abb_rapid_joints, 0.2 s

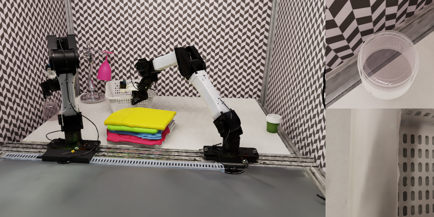R joints 45 137 117 -37 -15 -63, 392 144 74, 18 54 -82, 89 26 37, 12. L joints 26 66 42 -26 -19 -21, 255 491 145, 39 56 -73, 81 -59 -1, 88. Camera -955 -148 541, 93 10 -34, 10 -99 0
T_ROB_R: MoveAbsJ [45.1,137.4,116.8,-36.7,-14.8,-62.7], vmax, fine, tool0;
T_ROB_R: g_MoveTo 11.7;
T_ROB_L: MoveAbsJ [25.8,66.0,42.1,-26.2,-19.3,-20.6], vmax, fine, tool0;
T_ROB_L: g_MoveTo 88.3;

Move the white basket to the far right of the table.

T_ROB_R: MoveAbsJ [43.0,131.2,109.8,-36.9,-13.2,-59.7], vmax, fine, tool0;
T_ROB_R: g_MoveTo 0.0;
T_ROB_L: g_MoveTo 89.2;
